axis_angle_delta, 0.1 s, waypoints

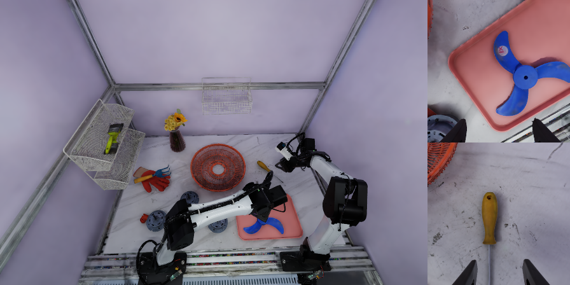R 438 -282 102, 45 41 -79, 67 -75 -1, 47. L 174 -93 150, 28 -16 -95, -52 -85 -1, 63. Camera -109 88 906, 66 -1 -75, -1 -100 0

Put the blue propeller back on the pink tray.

done
